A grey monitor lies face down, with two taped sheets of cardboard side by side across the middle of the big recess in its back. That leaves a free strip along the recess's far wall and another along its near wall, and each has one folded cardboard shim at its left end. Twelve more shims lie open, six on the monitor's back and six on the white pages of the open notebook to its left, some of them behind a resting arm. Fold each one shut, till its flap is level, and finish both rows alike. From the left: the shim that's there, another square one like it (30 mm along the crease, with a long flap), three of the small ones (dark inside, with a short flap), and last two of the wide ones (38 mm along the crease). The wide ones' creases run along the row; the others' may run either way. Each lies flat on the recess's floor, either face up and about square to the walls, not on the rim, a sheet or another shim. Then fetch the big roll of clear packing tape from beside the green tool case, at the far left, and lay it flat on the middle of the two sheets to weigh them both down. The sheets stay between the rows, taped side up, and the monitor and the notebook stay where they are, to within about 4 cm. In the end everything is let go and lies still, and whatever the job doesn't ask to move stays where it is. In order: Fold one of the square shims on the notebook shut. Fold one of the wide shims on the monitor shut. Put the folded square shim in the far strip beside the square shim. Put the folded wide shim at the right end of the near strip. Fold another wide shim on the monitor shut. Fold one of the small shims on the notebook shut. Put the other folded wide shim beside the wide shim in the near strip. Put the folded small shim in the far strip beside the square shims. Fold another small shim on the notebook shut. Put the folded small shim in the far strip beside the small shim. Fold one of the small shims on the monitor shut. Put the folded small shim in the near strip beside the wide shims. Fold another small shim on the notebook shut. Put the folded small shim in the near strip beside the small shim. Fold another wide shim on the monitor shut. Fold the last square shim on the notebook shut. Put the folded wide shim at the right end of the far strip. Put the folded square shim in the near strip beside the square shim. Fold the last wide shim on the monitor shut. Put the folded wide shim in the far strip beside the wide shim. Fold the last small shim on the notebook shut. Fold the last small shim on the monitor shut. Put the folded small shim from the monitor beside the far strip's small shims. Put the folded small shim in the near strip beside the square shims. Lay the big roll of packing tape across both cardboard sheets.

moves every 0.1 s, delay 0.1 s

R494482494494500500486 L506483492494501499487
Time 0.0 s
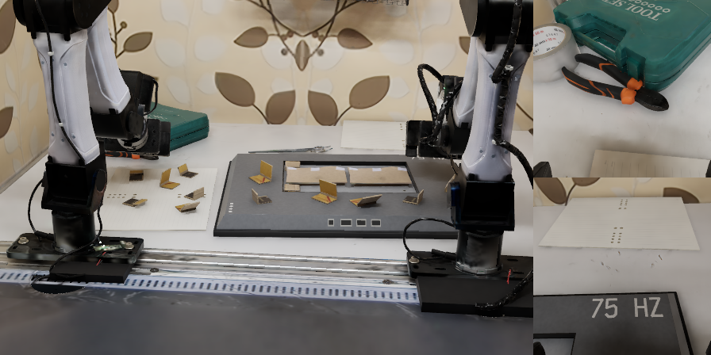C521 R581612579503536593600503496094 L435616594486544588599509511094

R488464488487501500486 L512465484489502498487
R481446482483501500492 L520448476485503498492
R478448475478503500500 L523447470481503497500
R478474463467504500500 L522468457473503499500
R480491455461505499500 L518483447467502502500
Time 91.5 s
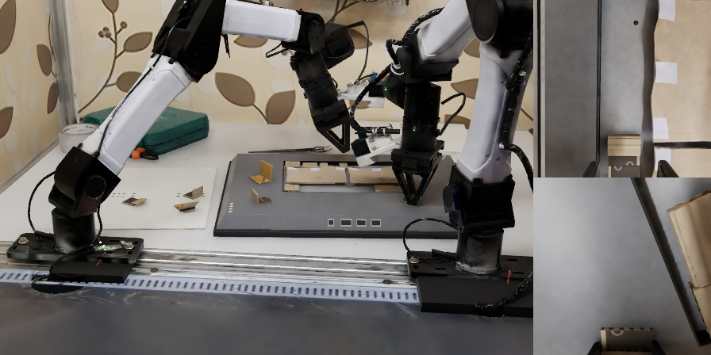C521 R564624538501600501546499589026 L537614582540592499501498400038

R500487499 L457464486489486499500
R491480506502494501500 L457471484489486499500
R483473514503488502500 L459475482489486498500
R472473525507482503500 L459476482490486498500
R467478529507479503500 L461475483490486497500
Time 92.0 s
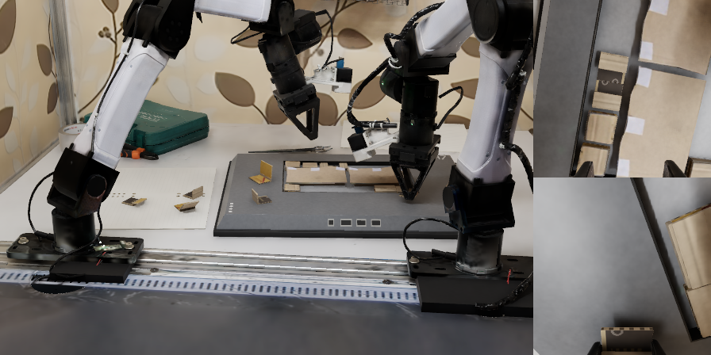C521 R561621540499600502540499591026 L520608578536593494518487403042

R466486528506478503500 L461476485491486497500
R465489530507479503500 L461479484491486498500
R464490533510479503500 L461483483491487499500
R462492535511478503500 L461485482490487499500
R475500525506484501500 L461487482490487499500
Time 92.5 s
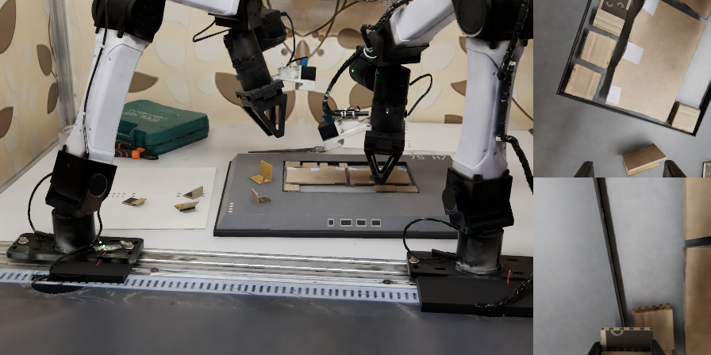C521 R549619549495600506515495599026 L503606574534593490534477409042

R488507515501490498500 L460488482490486499500
R496504508500495498500 L461490481491486500500
R498498506501497498500 L462492481491486500500
R497492508504499499500 L463495481491487500500
R497490508504499500500 L463498482491487500500
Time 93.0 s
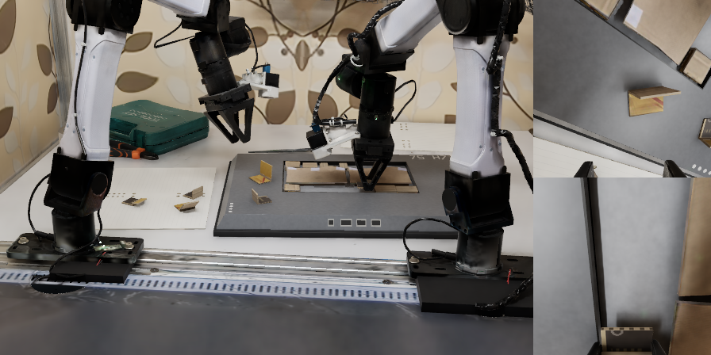C521 R546623552495600503504497600026 L487608570532594485550470419042

R497491508504499500500 L464502482491487501500
R497490508504499500500 L465504483492487501500
R497491507504499500500 L478499487494490499500
R499493505 L482501489495491499500
R500496502 L486502492497491499500
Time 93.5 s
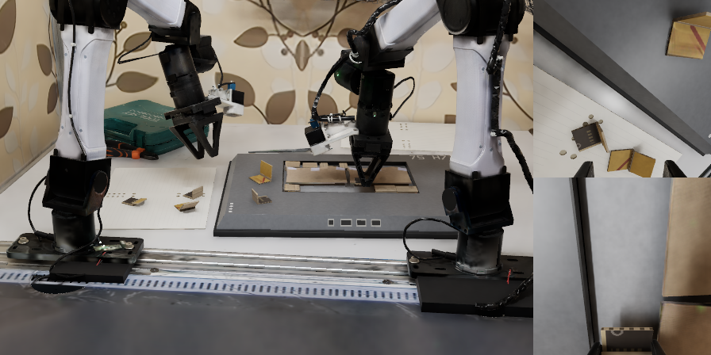C521 R545622554495600506504495600026 L473614565529593479562465430042

R501497501 L486505491496491499500
R501497501 L491500495498493499500
R501497501 L496499499500493498500
R500497501 L498500500500494499500
L498502498499494499500
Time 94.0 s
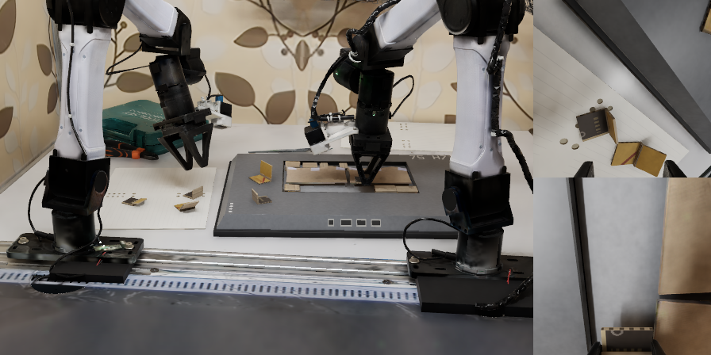C521 R545621554496600507503493600026 L468618563529593476568463437042

L497502499499494499500
L497503499499494499500
L497504499498494500500
L498504499498494500500
L498504499498495500500
